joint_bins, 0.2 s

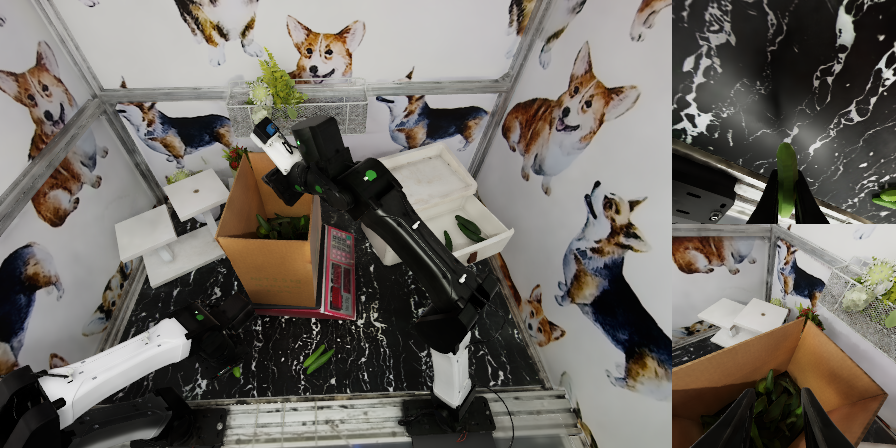R joints 43 109 136 -51 -2 -12, 374 62 439, 63 66 -41, 76 -62 17, 40. L joints -40 66 36 -58 1 -76, 121 198 58, 1 -2 -100, 58 -81 2, 13. Camera -122 -47 854, 65 -2 -76, -4 -100 -1

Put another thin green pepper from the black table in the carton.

111 114 119 104 128 154 109 128 105 159 110 128 140 28
